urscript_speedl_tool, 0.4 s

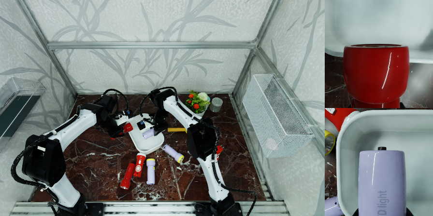R -48 757 471, -32 93 -18, -50 -1 87, 36. L -223 750 464, 27 95 18, 56 0 -83, 37. Camera 880, 0 77 64, 100 1 0

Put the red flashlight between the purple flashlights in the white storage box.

speedl(in_tool([0.005, 0.000, 0.131, -0.01, 0.00, 0.01]), a=5) # right
rq_move(255) # right
speedl(in_tool([0.007, -0.025, 0.033, -0.03, 0.00, 0.10]), a=5) # left
rq_move(255) # left
